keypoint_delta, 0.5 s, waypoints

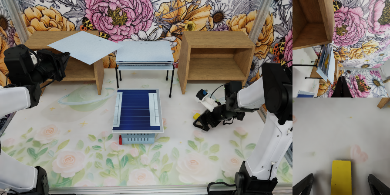R 253 648 604, -46 76 45, 69 0 72, 89. L -278 371 645, 40 1 92, 0 -100 1, 1. Camera 664, 1 66 75, 100 -2 0

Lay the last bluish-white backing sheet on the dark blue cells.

R500500500497500497503500503 L535519445614497398615488400
